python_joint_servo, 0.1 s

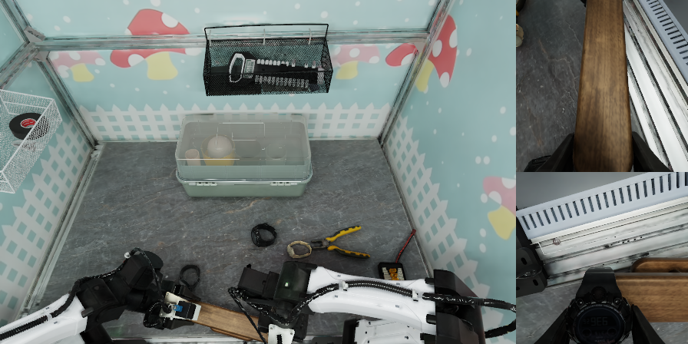R joints 72 70 48 -67 -8 -95, 37 -122 103, -12 6 -99, 24 97 3, 53. L joints -46 48 18 -24 30 54, 88 92 78, -2 -71 -70, -95 23 -21, 50. Camera -120 -71 886, 62 -1 -78, -1 -100 0
right.servo_j([1.258, 1.228, 0.833, -1.161, -0.131, -1.656])
right.gripper.move(0.053)
left.servo_j([-0.801, 0.836, 0.313, -0.427, 0.529, 0.947])
left.gripper.move(0.050)

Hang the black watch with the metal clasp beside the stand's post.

right.servo_j([1.280, 1.331, 0.904, -1.105, -0.132, -1.633])
right.gripper.move(0.047)
left.servo_j([-0.801, 0.836, 0.313, -0.427, 0.529, 0.951])
left.gripper.move(0.045)
